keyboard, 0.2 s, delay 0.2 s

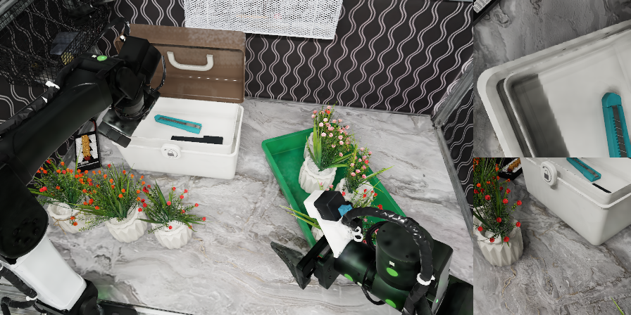R 104 477 223, -65 37 66, 71 0 70, 100. L -247 505 511, -28 83 48, 46 -32 83, 94. Camera 720, 0 79 62, 100 0 0

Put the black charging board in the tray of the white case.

L> a24 f9 s12 k2 e4 j4
